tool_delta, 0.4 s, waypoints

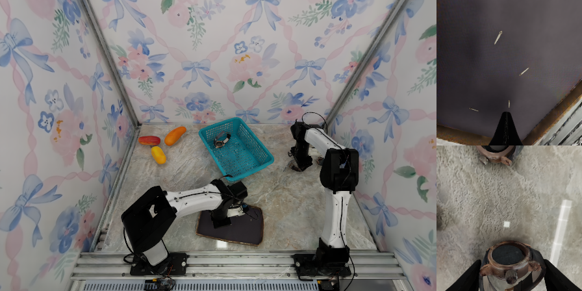R 443 833 572, 27 96 -2, 14 -6 -99, 67. L 22 822 276, 0 100 0, 24 0 -97, 0. Camera 871, 2 77 63, 100 -2 0

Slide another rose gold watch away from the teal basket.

R505491496507501502494 L500500500
